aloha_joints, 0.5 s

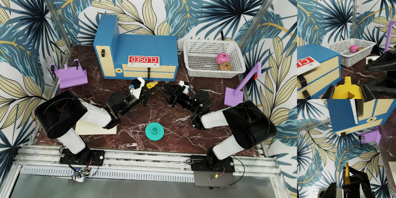R joints 27 87 19 72 -31 106, 292 -59 185, 52 85 5, -19 18 -97, 29. L joints -47 91 24 72 -1 0, 293 3 196, 70 -71 8, -71 -70 1, 31. Camera -173 6 848, 52 0 -86, 4 -100 2
[-0.813, 1.585, 0.424, 1.253, -0.018, 0.008, 0.35, 0.465, 1.520, 0.327, 1.264, -0.549, 1.846, 0.33]

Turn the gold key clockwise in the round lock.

[-0.818, 1.593, 0.430, 1.269, -0.015, 0.006, 0.00, 0.470, 1.523, 0.338, 1.263, -0.540, 1.843, 0.32]
